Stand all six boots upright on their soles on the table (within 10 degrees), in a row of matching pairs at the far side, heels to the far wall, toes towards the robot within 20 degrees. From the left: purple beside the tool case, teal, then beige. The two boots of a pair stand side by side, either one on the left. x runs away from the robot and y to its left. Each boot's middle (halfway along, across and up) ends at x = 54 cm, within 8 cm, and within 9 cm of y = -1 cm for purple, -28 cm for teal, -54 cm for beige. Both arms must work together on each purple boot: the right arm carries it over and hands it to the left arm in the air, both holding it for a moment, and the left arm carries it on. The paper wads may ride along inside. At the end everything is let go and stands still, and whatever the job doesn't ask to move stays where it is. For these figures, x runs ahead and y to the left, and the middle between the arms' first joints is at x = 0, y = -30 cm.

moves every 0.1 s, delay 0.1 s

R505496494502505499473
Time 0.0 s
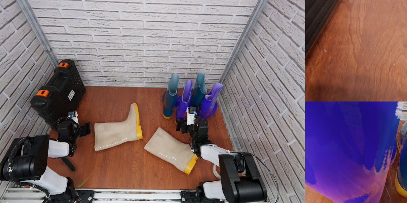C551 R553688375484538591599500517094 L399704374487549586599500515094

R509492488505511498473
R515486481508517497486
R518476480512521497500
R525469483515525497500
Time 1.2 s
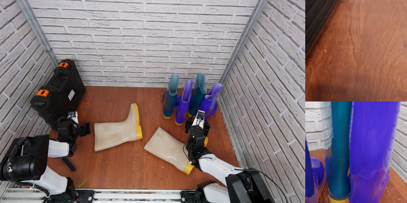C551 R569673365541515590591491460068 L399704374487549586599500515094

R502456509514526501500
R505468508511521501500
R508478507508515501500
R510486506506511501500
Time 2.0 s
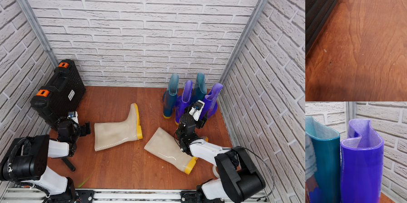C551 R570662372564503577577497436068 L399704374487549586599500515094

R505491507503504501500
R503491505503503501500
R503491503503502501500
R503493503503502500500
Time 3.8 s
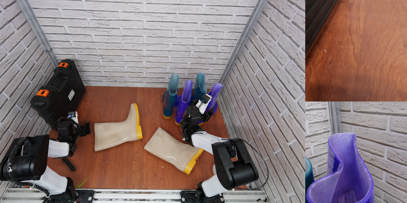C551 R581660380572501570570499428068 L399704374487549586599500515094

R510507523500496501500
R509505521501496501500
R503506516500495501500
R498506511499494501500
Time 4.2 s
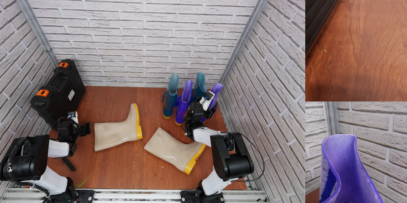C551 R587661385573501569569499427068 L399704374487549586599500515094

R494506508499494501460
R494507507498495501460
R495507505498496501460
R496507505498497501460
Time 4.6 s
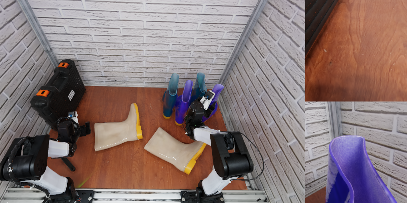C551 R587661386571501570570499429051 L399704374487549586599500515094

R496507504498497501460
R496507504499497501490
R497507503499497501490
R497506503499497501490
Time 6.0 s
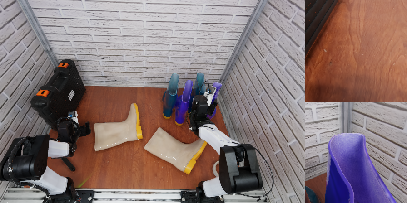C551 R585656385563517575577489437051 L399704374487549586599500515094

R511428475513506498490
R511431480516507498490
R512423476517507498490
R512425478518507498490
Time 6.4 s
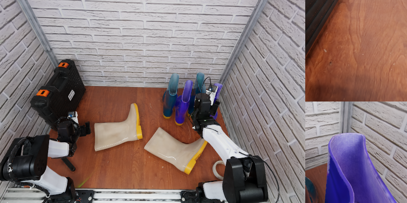C551 R585653382562523575579484440051 L399704374487549586599500515094

R513425479520507498490
R513428483522508498490
R513427482521508498490
R513429483521508498490
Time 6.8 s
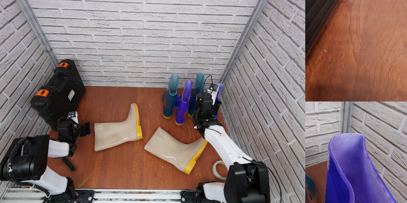C551 R585651380561525575579483442051 L399704374487549586599500515094

R513429483522508498490
R513429484523508498490
R513430485523509497490
R513430485523509497490
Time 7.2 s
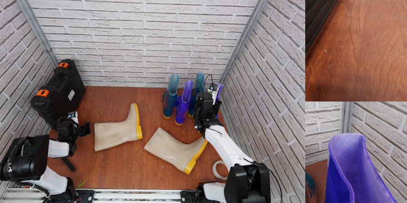C551 R585650379560526576580482443051 L399704374487549586599500515094

R514431485523509497490
R513422476521508498490
R512433478519507498490
R510440474513505499490
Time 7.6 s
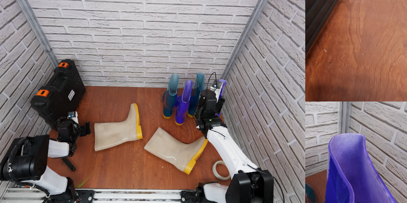C551 R586639377562518577579486440051 L399704374487549586599500515094

R507458477507503499490
R504466475502501499490
R502466472500499499490
R500465472
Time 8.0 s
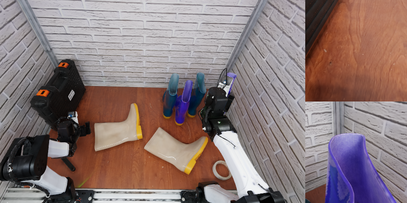C551 R587626369562514577578489439051 L399704374487549586599500515094

R496461471502496500490
R493460472502494500490
R491462473501493500490
R488463475502491500490
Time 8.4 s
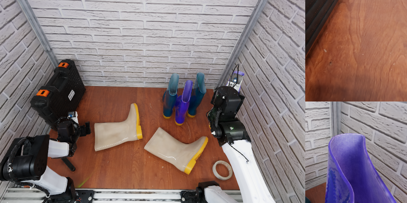C551 R587614359560515579580489441051 L399704374487549586599500515094

R484465477502490500490
R483466479502489501490
R486475487501491500490
R484474488502490500490 L506496498502503499500
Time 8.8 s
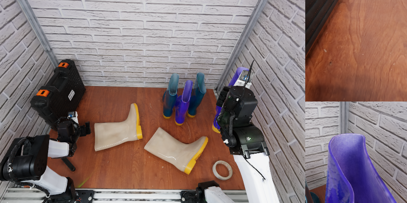C551 R584602350552514584585490449051 L399705374487549586599500515094

R481473489502488500490 L511492496504506497500
R477467487503486501490 L516487495506509496500
R482471492504489501490 L514483498507508496500
R480471494505488501490 L519477499509511496500
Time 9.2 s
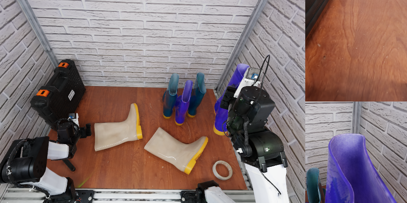C551 R579593343542515589590490459051 L402705371492549587599498511094

R476474497503485500490 L523475497510513495500
R472472497503483500490 L526474494511514494500
R466466497504479501490 L532470492513518492500
R460465498505476501490 L537466489515521491500
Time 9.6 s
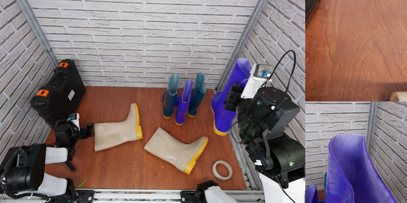C551 R574584337529513595596491472051 L407700370503543590600493500094

R456468500505474501490 L540463487516523490500
R453473503504473500490 L540460485516524489500
R462484510502480499490 L531467490513518492500
R500500500500500500490 L500500500500500500500
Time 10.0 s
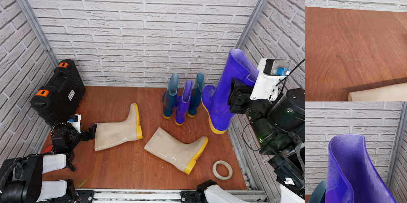C551 R566574331508509599600493493051 L418691365525531592597485479094

R500500500500500500490 L500500500500500500500
R502496501503501502490 L499502500
R499493504504500502490 L502495500
R497488507506500503490 L502494500
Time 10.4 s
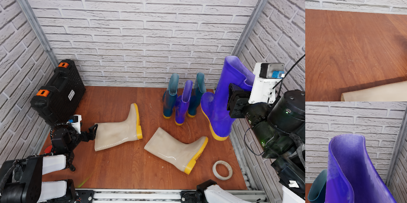C551 R566578329506515599599490495051 L418692365526530592596483478094

R495487511506500503490 L502494500
R494487513506500503490 L502495500
R494487515506500503490 L501496500
R494487514506500503490 L501498500
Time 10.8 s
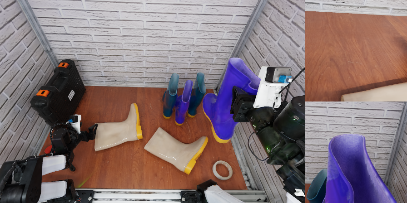C551 R567577327507514599599491495051 L418691365526530592596484478094

R494487514506500503490 L501498500
R495487511506500503490 L501498500
R498486506507500503490
R500486501506501503490
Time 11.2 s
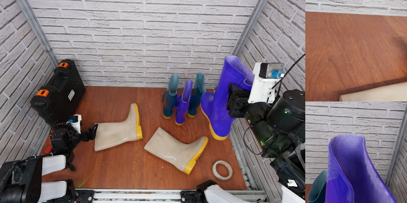C551 R565578330506514599599491495051 L419691365527529592596483477094

R502488498506501502490
R502491497504501502490
R500494496
R499498498
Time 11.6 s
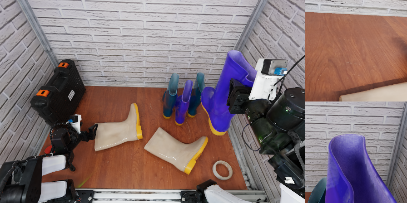C551 R566575331508510599599493492051 L419690365527529592596483477094

R498499497
R497499496
R497499497
R487497508500493501490 L507491499503504498500
R476494519500488501490 L514482498506508496500
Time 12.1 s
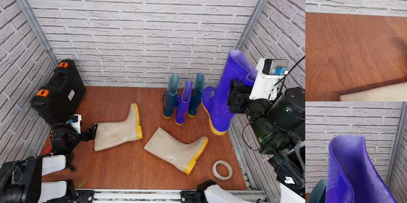C551 R566575331509510599599493492051 L419690365527529592596483477094

R477493518501489501490 L513482498506508496500
R471491519501485501490 L518475496507512494500
R469488516502483501490 L523470495508515493500
R478488508502486501490 L520473496507513494500
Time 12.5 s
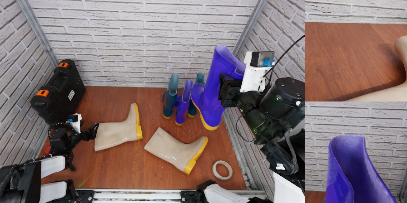C551 R557574338495511599600494506051 L423685364536522591593481467094

R478485499503485501490 L521468495508514493500
R478483491504483501490 L523464495509516492500
R482485490504486501490 L521465495509514493500
R479493489501483499490 L522461494510515493500
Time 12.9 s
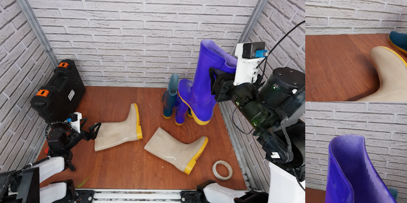C551 R549570339479508597598496522051 L429677362549513586586478454094

R477499490499482498490 L523458492510516493500
R479501491499484497490 L521461492509515494500
R477506491498483496490 L522458490509516494500
R476510492497482496490 L522458488508517494500
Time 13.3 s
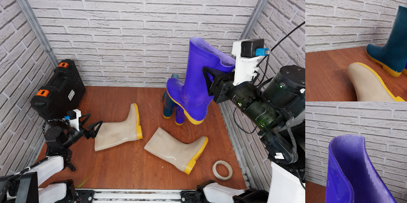C551 R542567336462506592593496538051 L435667359561502579577477440094

R477510493497483496490 L521461488507516494500
R475513495497483495490 L521459487507517495500
R475516498496483495490 L521458486507517495500
R477518500496484495490 L520459486507516495500
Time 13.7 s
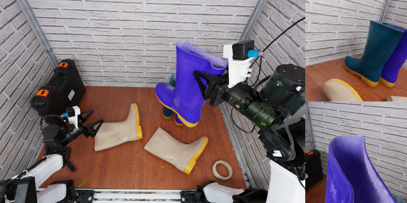C551 R535568334448508585585496553051 L441656356573492568565478427094

R475521502495483495490 L520457483507516495500
R474521502495482495490 L520457482507517496500
R474519502496482495490 L519456482507517496500
R475518502497482496490 L519455481506516496500
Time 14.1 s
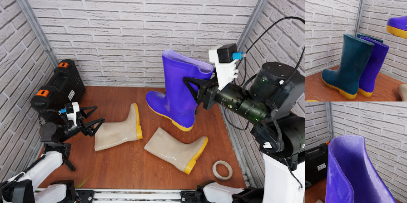C551 R528573334435514575575496566051 L447643351583484553551482416094

R476518501498482497490 L518457480505516496500
R476518500498481497490 L518458480505516496500
R482512499499486498490 L512469486503511497500
R482511497500485498490 L512469486502511498500
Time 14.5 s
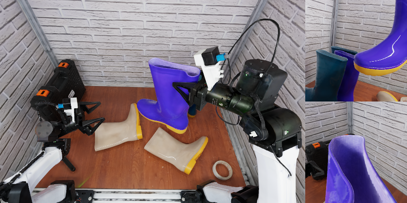C551 R520579335424518563563497577051 L453630344590477537535488407094

R481512496500484498490 L513469486501512498500
R478516496499482498490 L515463483502514498500
R475519496498480498490 L515460481503514497500
R474520496497478498490 L515462482502514497500
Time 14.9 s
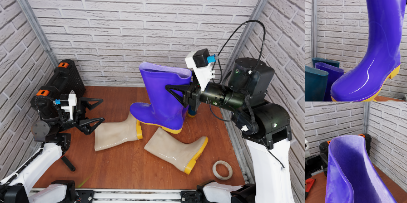C551 R515581334417518552552496585051 L457620338594474523522494403094

R477518496498480499490 L512468486500512498500
R478518494498479499490 L511469486500512498500
R479518492499479499490 L510472487499511498500
R481516491498480499490 L510475490498510498500
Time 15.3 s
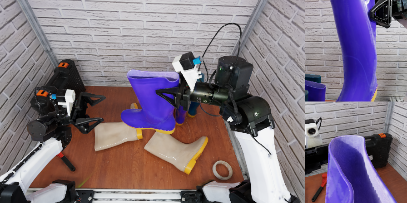C551 R507585334409519536536496593051 L461609332596472508508500400094

R482517491498481499490 L506484496497506499500
R484518491497482499490 L503492502496503499500
R487518491497483499490 L501497506494501499500
R491516492496486499490 L501498508494500499500
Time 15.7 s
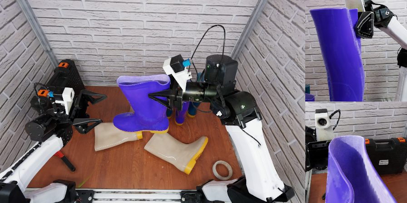C551 R501588333404519522522495597051 L463604328596471501502503400094

R493515493496488499490 L501498509494500499500
R495515493495489499490 L501499509494500499500
R495516493495489499490 L501499508495500499500
R495517493494489499490 L501499506496499499500
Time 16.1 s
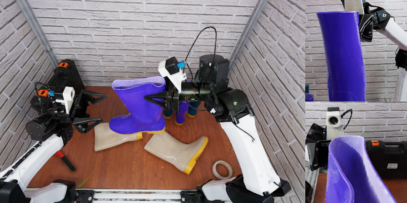C551 R497590333403518515514494599051 L463604328596471501501501400094

R495518493494489498490 L500498504
R496516494494490498490 L500497502
R499514494494492498490 L499496500
R502512494494493499490 L499496499
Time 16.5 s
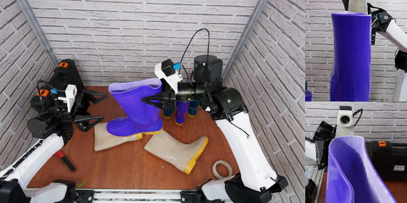C551 R495592333402518509508494600051 L464605330596472502501496400094

R503510493494494499490 L499497498
R504510493494495499490 L499497498
R504510493493495498490 L499498498
R504510494493496498490
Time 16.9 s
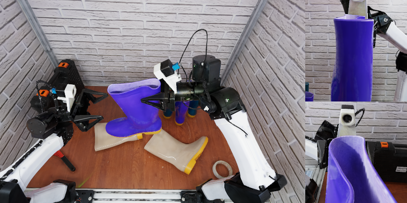C551 R494592332402518506505493600051 L463604330596471503502497400094

R504508494494497498490
R503507497494498498490
R502506499496500498490
R501504500497500499490
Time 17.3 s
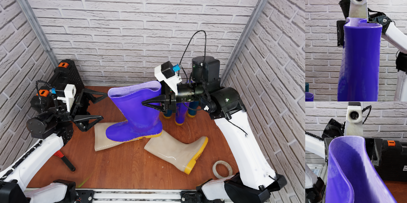C551 R495593330402519502502497600051 L463604330596471502502497400094

R501502501
hold
hold
hold
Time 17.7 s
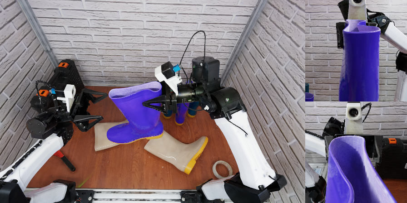C551 R495594330402519502502498600051 L463604330596471502502498400094

hold
L504499499
L507498498
L511495497500499499500
L514494499
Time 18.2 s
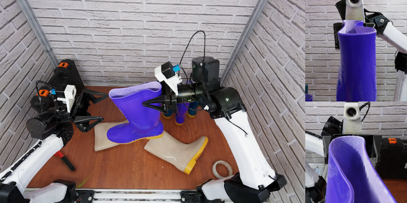C551 R495594331402519502502499600051 L465603329596471501501499400094

L517494502499497499500
L518495506499496499500
L521496509498495499500
L522497510498495500500
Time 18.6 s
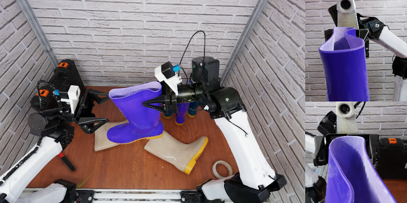C551 R495594330402519502502499600051 L470600326595469500500501400094

L525496511498496500500
L525496511498496501500
L527497511499496501500
L528499513498496502500
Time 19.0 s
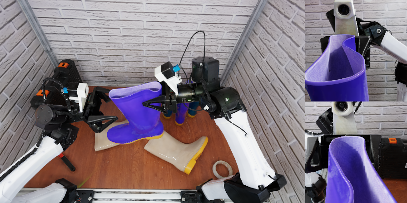C551 R495594331402519502502499600051 L478596325595468501501501400094

L526501513498496502500
L524501512498496502500
L516503510499497502500
L509504508
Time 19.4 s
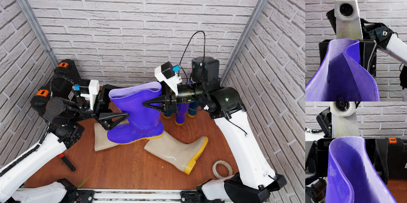C551 R495594331402519502502499600051 L485595327595468502502500400094

L504505507500498501460
L503504505500499501460
L503504504500500501460
L503504502500501501460
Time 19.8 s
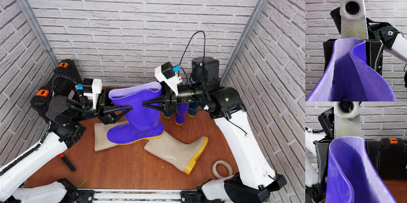C551 R495594330402519501501499600051 L486595328595469505505499400054

L503504502500501501460
L502504501500501501460
L502504501500500501460
L502504501
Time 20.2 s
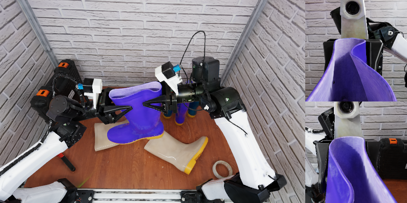C551 R496594330402519501501499600051 L487595328595468505505499400054

L502504501
L501504501
L501503501
L501504501
L501504501
L501503501
L501503501
R500500501500501500530 L501503501
R500500501500501500530 L501503501
R500501501500501499526 L501503501
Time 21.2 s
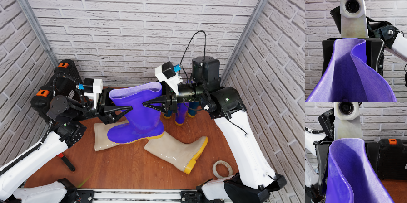C551 R495593331402518502501497600067 L488597329596471505504498400054

R501507499496501497500 L495488494503500496490
R501509498495501497500 L490472487508500492490
R501509498495501497500 L489467486510499491490
R501509498495501497500 L489469487510499491490
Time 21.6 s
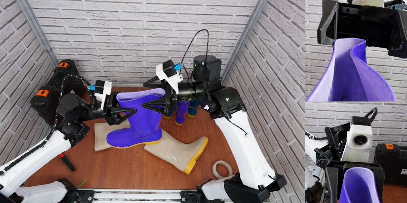C551 R495592331401516502501494600080 L490604332597477506504491400054

R511508501496501496500 L491472489509499492490
R521506503497501496500 L493478493507499493490
R531506511500505496500 L486488502504498496490
R535509519502508497500 L478498510502496498490
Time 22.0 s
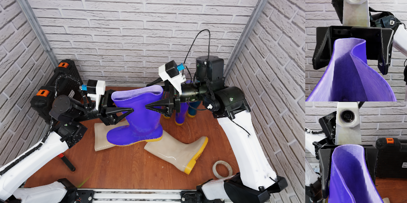C551 R500593331402519505504497600080 L487598328596471504503498400054

R527514519501507497500 L476503512500496500490
R518517521502509497500 L475512519500494501490
R510520524503511497500 L477522525498492503490
R507519526504513497500 L480528529496492505490
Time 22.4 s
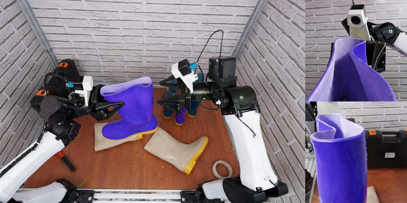C551 R508596337404523515515496599080 L479594332594467509510502401054

R506513531507515498500 L480530535494489505490
R505510533508517500500 L480529538495488505490
R505510534508517501500 L479531542494486505490
R503504527507513501500 L486529535495490505490
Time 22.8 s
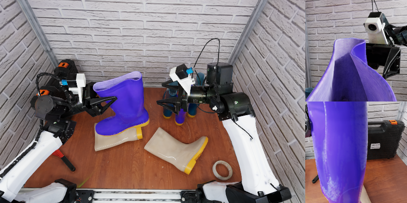C551 R510603343407525528528494596080 L471597341593469521522501402054

R503502528508514502487 L486532538494489505490
R502504529508515502487 L485535543493488504490
R502510530507517502492 L479538549492485504490
R501504525507513502500 L484535542493487504490
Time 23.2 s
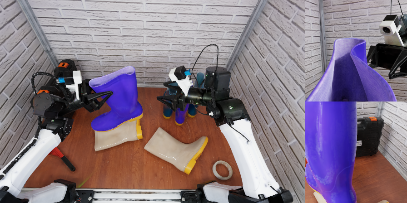C551 R511607350412525541540491591068 L466600349591471530532502405054

R502503526508514503500 L482533542493486503490
R503503527509516503500 L479532543493485503490
R503508528509518503500 L474535550493482503490
R503502523508514503500 L479533543493485503490
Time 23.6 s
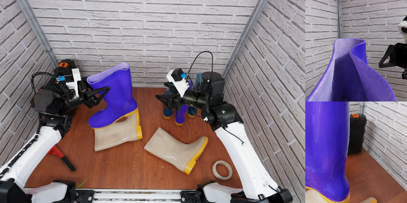C551 R511613356419523553552488585067 L460604358587473541543502410054

R505501523509515504500 L478533543493485503490
R506502524510516504500 L477532542493485503490
R505507524510518504500 L472533546494483503490
R504502520509514504500 L477530539494486502490
